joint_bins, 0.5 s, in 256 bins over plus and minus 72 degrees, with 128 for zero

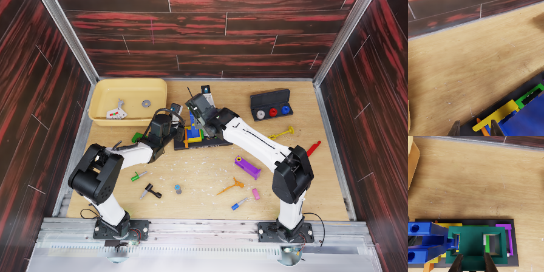R joints 45 107 96 -42 27 30, 392 -11 202, 69 6 -72, 11 -99 2, 19. L joints -27 98 45 25 -3 -1, 422 102 110, 81 -35 -47, -40 -91 -2, 28. Camera -137 -15 981, 49 2 -87, 2 -100 -1

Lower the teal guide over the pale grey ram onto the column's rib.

127 128 127 129 128 128 0 128 128 128 128 128 128 77
